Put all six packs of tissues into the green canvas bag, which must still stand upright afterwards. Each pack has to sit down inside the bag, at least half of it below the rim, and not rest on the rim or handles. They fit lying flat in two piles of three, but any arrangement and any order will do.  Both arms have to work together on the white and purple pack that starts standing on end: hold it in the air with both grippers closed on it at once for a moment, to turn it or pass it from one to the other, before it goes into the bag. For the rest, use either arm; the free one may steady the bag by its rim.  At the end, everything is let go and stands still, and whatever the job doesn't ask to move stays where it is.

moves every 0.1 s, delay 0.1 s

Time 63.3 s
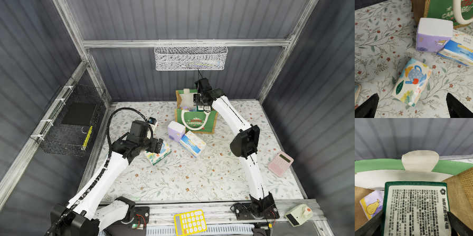C551 R537675425507574567600496494079 L467674354522575562594501465090

R500530506497502494490
R500526504497502495490
R499520503498501496490
R499514502499501497490
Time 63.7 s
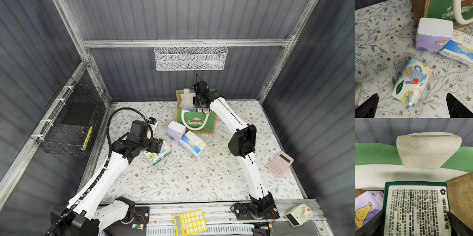C551 R538681426510575565600493493079 L467674354522575562594501465090

R499510502
R500510502500501497490
R500510501499501497514
R500511501499501497513
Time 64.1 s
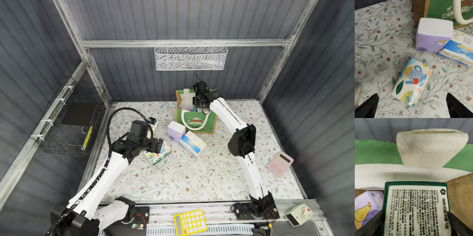C551 R538681427510575565599493493079 L467674354522575562594501465090

R500511501499501497511
R499510500
R499509500
R499507499
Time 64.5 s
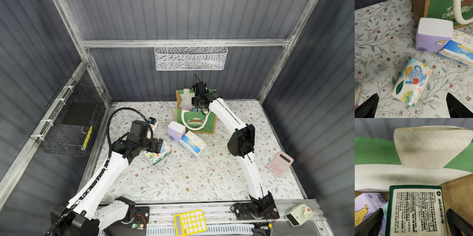C551 R538683427512575566599491492090 L467674354522575562594501465090

R498496499502503502500
R497485499505506505500
R497465493509506507500
R497447487512505508500
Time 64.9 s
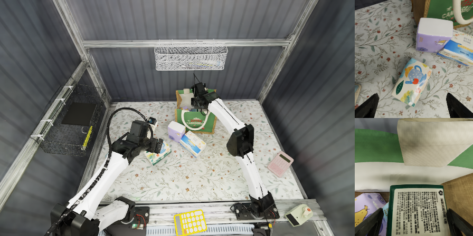C551 R537684427513574566599491490090 L467674354522575562594501465090

R504429477513501507500
R509410472516498507500
R518403467518496507500
R524406466519495506500
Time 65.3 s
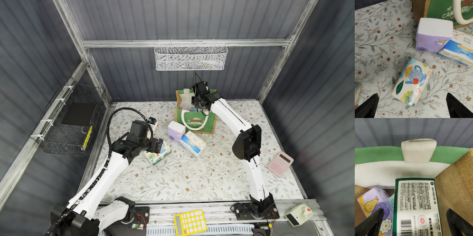C551 R538668419510568572599496490090 L467674354522575562594501465090

R521433453517497506500
R517458442516499507500
R504492435512495509500
R490509435511491512500
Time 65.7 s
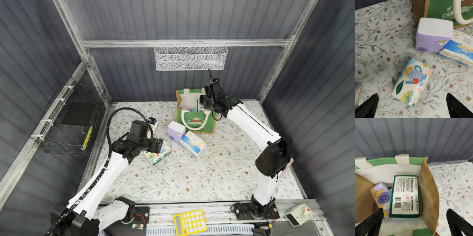C551 R545656403506561579600499493090 L467674354522575562594501465090

R477523445512483516500
R468530453512476519500
R459533461514467518500
R451530465518459517500
